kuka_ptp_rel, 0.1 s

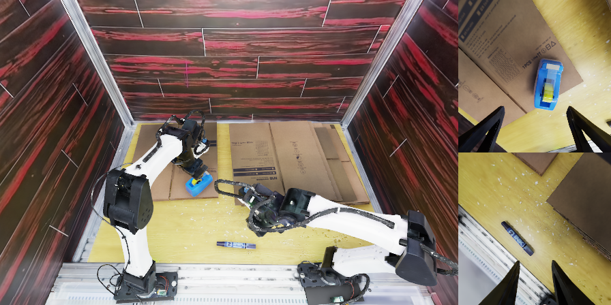R joints 59 73 56 -51 2 21, 148 -63 135, 21 28 -94, 63 -77 -10, 46. L joints -22 111 95 -65 -2 18, 380 162 118, 15 -2 -99, -64 -77 -8, 93. Camera -120 35 874, 61 -3 -79, -6 -100 -1

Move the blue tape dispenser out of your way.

R: PTP_REL {A1 -0.06, A2 -0.20, A3 -0.16, A4 0.10, A5 0.12, A6 -3.07}
R: GRIP(45.3)
L: PTP_REL {A1 -0.21, A2 0.86, A3 1.26, A4 -1.30, A5 0.10, A6 0.42}
